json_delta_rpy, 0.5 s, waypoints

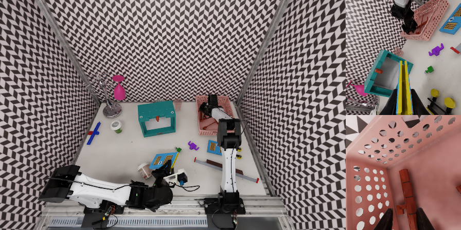R 628 -267 46, 68 19 -71, -29 -81 -50, 32. L 142 -34 206, 91 -36 -19, -36 -49 -80, 14. Camera -119 -55 878, 64 1 -77, 0 -100 -1

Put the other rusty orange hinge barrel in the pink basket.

{"right": {"position": {"x": -3.6, "y": 1.8, "z": 39.3}, "rotation": {"roll": -0.1, "pitch": 0.3, "yaw": 0.1}, "grip": 0.35}, "left": {"position": {"x": 13.1, "y": 28.5, "z": -3.4}, "rotation": {"roll": -5.6, "pitch": 6.5, "yaw": 0.6}, "grip": 0.00}}
